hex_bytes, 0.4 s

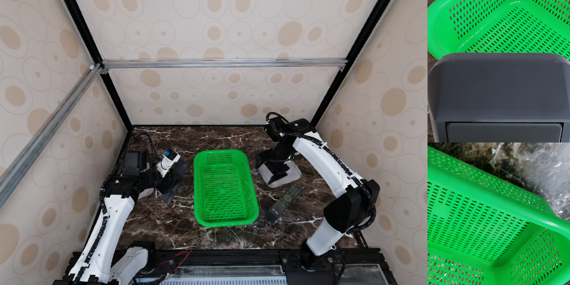R 204 657 396, -27 96 -8, 50 7 -86, 73. L -139 646 382, 57 64 51, 71 -7 -70, 47. Camera 881, 1 76 65, 100 -1 0

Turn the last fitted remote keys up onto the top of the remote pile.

7257037A58855A985137B90597B98A720A0A8F6F82
